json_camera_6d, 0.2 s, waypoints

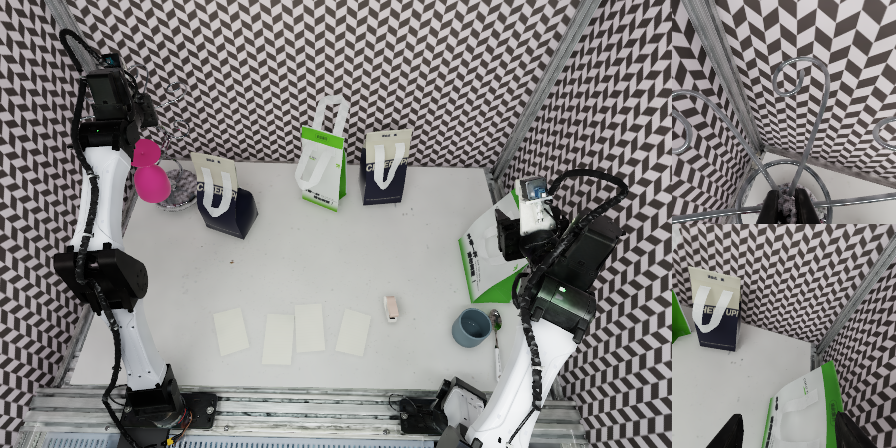R 328 -23 716, -3 -58 81, 96 -24 -14, 52. L -457 -270 882, -31 -48 82, 95 -21 23, 12. Camera 970, 3 -55 -83
{"right": {"position": [0.328, -0.023, 0.716], "rotation": [-0.271, -0.777, -0.568, 0.962, -0.236, -0.136], "gripper": 0.052}, "left": {"position": [-0.457, -0.270, 0.882], "rotation": [-0.062, -0.850, -0.523, 0.950, -0.211, 0.230], "gripper": 0.012}}

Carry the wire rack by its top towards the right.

{"right": {"position": [0.328, -0.022, 0.716], "rotation": [-0.271, -0.778, -0.567, 0.962, -0.235, -0.137], "gripper": 0.053}, "left": {"position": [-0.457, -0.272, 0.874], "rotation": [-0.056, -0.839, -0.542, 0.950, -0.212, 0.230], "gripper": 0.000}}
